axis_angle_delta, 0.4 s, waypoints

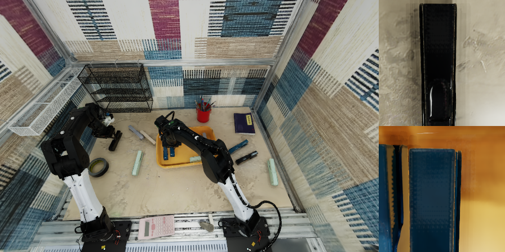R 399 37 69, 27 11 -96, 11 -99 -9, 25. L 455 407 84, 15 -5 -99, -11 -99 3, 50. Camera -50 -65 794, 63 0 -78, -2 -100 -1

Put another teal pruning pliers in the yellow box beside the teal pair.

right position: 0.7 0.5 -2.6; rotation: 0.71 -0.71 0.00 3.3; gripper: 0.0
left position: 1.2 0.0 -4.7; rotation: 0.18 -0.98 -0.12 4.2; gripper: 5.0
